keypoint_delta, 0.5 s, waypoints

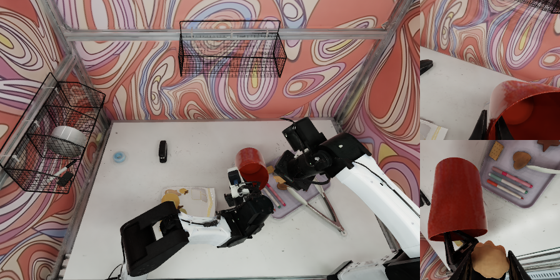R 206 632 378, -22 93 30, 77 35 -53, 40. L 83 699 427, -14 9 99, 95 -28 16, 11. Camera 890, -1 77 64, 100 1 0

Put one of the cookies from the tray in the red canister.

R463492497511500504491495510 L500500500489502499509496502
